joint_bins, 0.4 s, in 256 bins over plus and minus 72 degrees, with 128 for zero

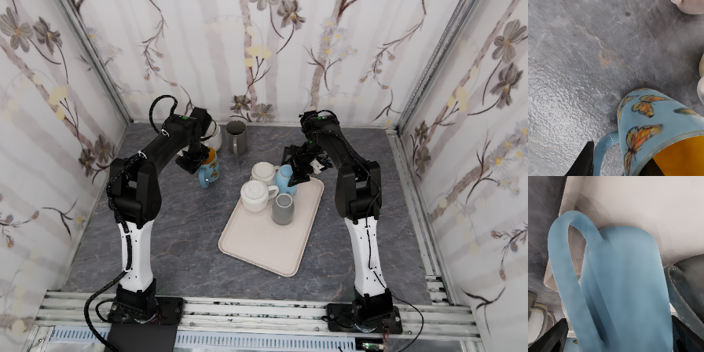R joints 15 139 126 -75 -30 91, 441 -94 88, -11 50 -86, -97 -24 -2, 86. L joints -13 125 109 -67 -9 -74, 447 229 100, 15 15 -98, 87 -50 6, 35. Camera -142 -36 921, 56 2 -83, 4 -100 0

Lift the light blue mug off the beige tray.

128 128 129 124 128 128 124 126 127 138 116 128 128 98
